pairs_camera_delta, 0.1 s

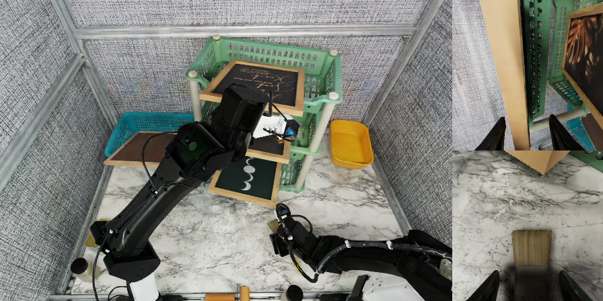R 189 289 894, -23 3 97, 93 -29 23, 63. L 53 -105 609, 24 -52 82, -9 83 56, 46. Camera 893, -1 -64 -77

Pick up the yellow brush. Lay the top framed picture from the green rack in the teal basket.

R: position x=+3 y=+4 z=+2 rotation rx=-0.2 ry=+0.0 rz=-0.3 grip=-1 | L: position x=+4 y=-8 z=+1 rotation rx=+1.1 ry=+1.5 rz=-0.6 grip=-1
